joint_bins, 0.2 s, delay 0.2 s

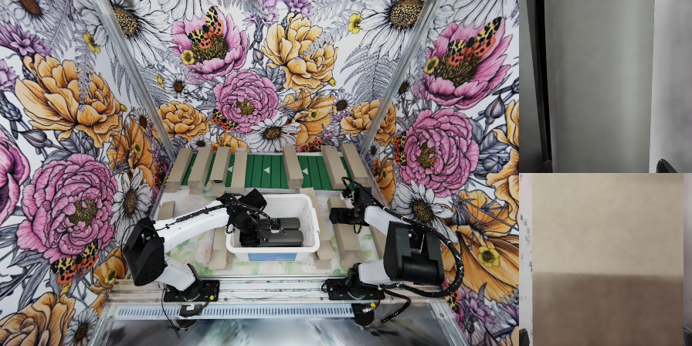R joints -11 79 35 -23 -11 -6, 284 -323 28, 43 12 -90, 0 -99 -13, 94. L joints -50 82 61 -55 12 38, 159 58 109, -2 -31 -95, -100 0 2, 67. Camera -176 30 853, 67 2 -74, 0 -100 -3

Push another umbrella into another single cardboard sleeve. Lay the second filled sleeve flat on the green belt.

128 128 129 127 128 128 221 128 129 129 127 128 128 165
